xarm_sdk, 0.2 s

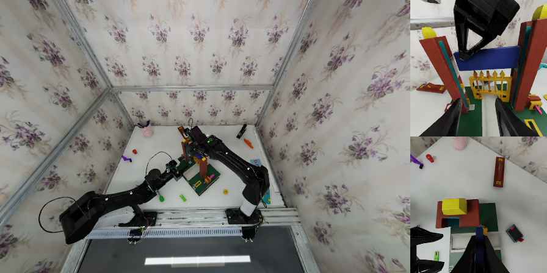R 329 -1 238, 49 38 -78, 61 -79 0, 9. L 253 49 186, 69 -72 -9, -72 -67 -15, 49. Camera -128 -71 883, 65 -1 -76, -2 -100 0
right.set_servo_cartesian([329.1, -1.1, 237.9, 179.7, -38.4, 38.1])
right.set_gripper_position(95)
left.set_servo_cartesian([252.8, 49.4, 185.6, -120.1, -80.1, -106.6])
left.set_gripper_position(498)

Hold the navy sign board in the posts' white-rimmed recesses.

right.set_servo_cartesian([322.4, 1.0, 230.1, 179.5, -37.1, 41.3])
right.set_gripper_position(0)
left.set_servo_cartesian([252.8, 49.4, 185.9, -119.5, -80.2, -107.2])
left.set_gripper_position(506)
